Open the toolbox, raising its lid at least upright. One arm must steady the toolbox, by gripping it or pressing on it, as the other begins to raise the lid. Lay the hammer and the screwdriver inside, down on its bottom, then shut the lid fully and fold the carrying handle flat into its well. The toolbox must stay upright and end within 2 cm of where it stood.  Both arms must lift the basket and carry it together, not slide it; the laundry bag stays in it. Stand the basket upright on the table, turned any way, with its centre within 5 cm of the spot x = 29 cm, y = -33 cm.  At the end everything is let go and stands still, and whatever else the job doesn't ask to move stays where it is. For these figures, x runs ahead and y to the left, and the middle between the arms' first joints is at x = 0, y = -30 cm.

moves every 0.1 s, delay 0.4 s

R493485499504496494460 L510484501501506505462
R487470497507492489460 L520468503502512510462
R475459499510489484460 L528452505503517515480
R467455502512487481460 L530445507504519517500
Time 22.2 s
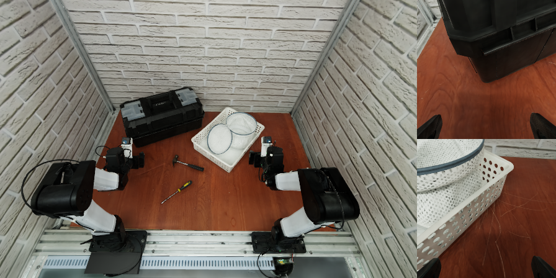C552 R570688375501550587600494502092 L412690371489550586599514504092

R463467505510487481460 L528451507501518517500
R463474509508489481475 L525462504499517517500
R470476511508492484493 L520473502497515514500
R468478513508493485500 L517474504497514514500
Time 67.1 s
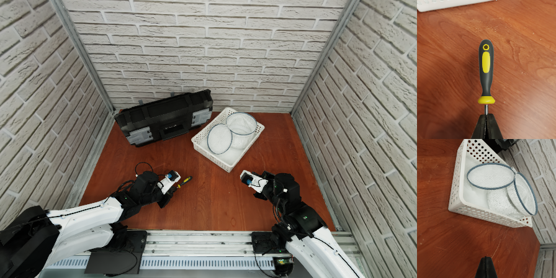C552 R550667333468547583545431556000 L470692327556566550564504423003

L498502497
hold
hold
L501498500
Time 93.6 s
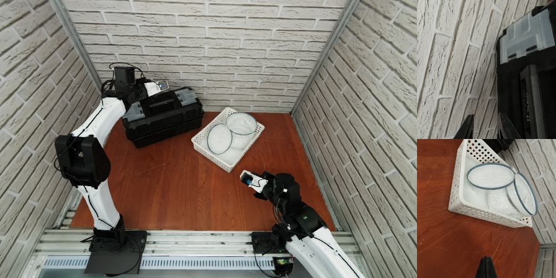C552 R550667333469547583545431556000 L444631420532544584528581448027

L502525489
L500520490
L500517492502497500500
L498517495502497500500
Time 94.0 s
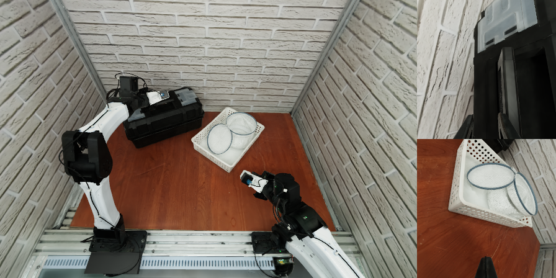C552 R550667333469547583545431556000 L442648421531552580528575440027

L497520495501497501500
L497516495500497501500
L497512496500497501500
L499495491498497501500
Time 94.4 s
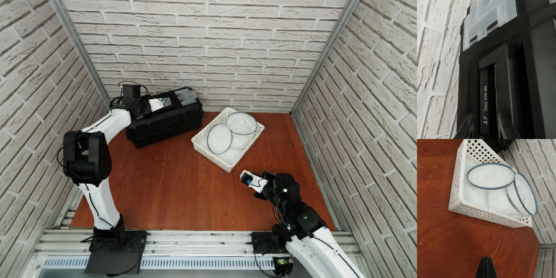C552 R550667333469547583545431556000 L443655419531552580527575440027

L500478487498497501500
L501462484497496501500
L501447485499496501500
L498461488499496500500
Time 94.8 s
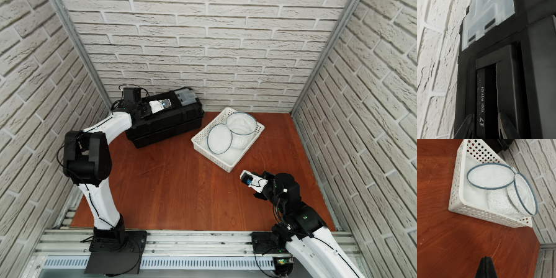C552 R550667333469547583545431556000 L443656419531550581527577442027

L495485489497495500500
L494509491494495500500
L494518494493495501500
L494515495494495501500
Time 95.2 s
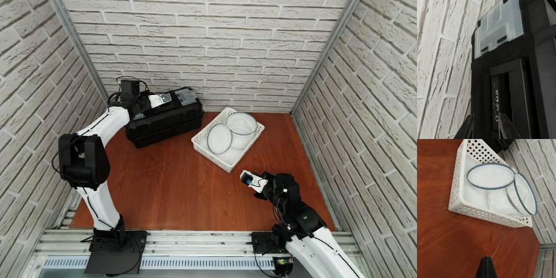C552 R550667333469547583545431556000 L445643417532548581526578443027

L494514496495495500500
L496512497496496500500
L497510497497497500500
L499506498
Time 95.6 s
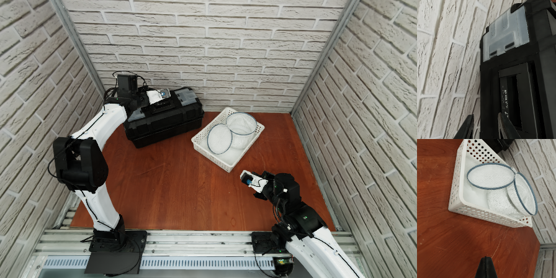C552 R550667333469547583545431556000 L445639415532549581527578443027

hold
hold
hold
L500498500
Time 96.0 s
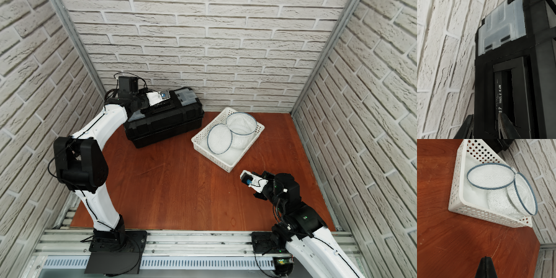C552 R550667333469547583545431556000 L444642414529552581529576441027

L500498500
L500497500
L500498500
L500498500
L500498500
L500498500
R502499505497506504540 L512503492495498496517
R504500510494511508540 L524509485489496492517
R504499511493511509531 L525510484488496492510
R504493514494513511506 L527515481484494491500
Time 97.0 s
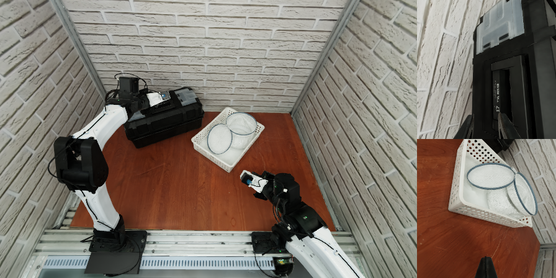C552 R550667333469547583545431556000 L444643414528552580529575441027

R503488516495515514500 L525517480482491490500
R503487515497514512500 L519513483485491491500
R504490516496516513500 L522512483484490490500
R505491517496517514500 L526512482483489489500
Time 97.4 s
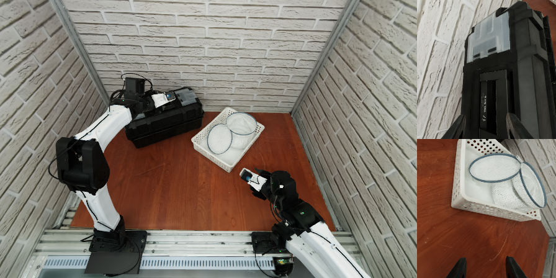C552 R551670334472552580550437559041 L450643411531555577533570437044

R504491515497515512500 L521509486486491491500
R504491516496517513500 L524512486484490491500
R503491518495518514500 L525518485482489490500
R503490516497515512500 L519517490485490492500
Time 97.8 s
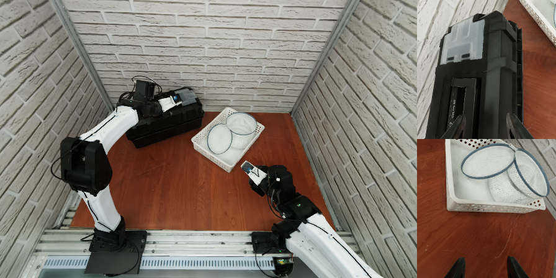C552 R552670338477557579564448556044 L459649404532565569543554428044

R503493517496517513500 L522528491482490492500
R504494517495519515500 L524537493478489491500
R503493521494521516500 L527544496475488489500
R503494522494523517500 L530547495474488488500
